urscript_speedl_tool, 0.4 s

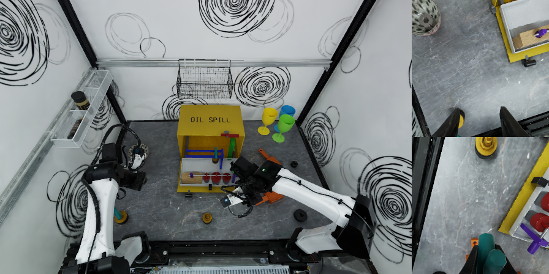R 156 749 294, -15 99 7, -42 -13 90, 21. L -260 689 345, 13 91 39, 96 -1 -29, 47. Camera 901, 1 77 64, 100 -1 0

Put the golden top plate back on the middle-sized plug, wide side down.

speedl(in_tool([0.089, 0.016, 0.041, 0.12, -0.06, -0.70]), a=5) # right
rq_move(230) # right
speedl(in_tool([0.003, -0.021, -0.007, 0.02, 0.01, -0.05]), a=5) # left
rq_move(123) # left
